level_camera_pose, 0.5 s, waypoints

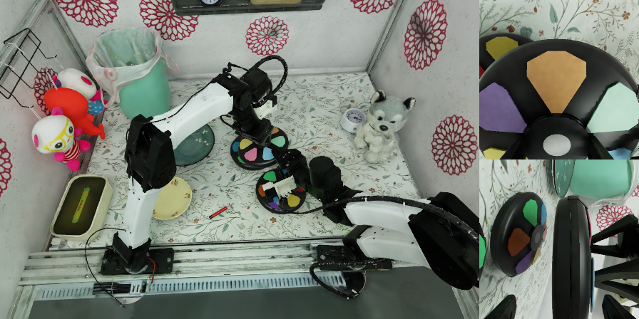R 100 711 459, -60 30 75, -29 -95 14, 71. L 45 689 519, 35 94 4, 74 -25 -62, 52. Camera 832, -2 84 55, 100 2 0
R525678365440530575471405514071 L511672380535594504574475438052

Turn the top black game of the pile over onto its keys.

R522677368440526576473404512070 L511672380535594504574475438030
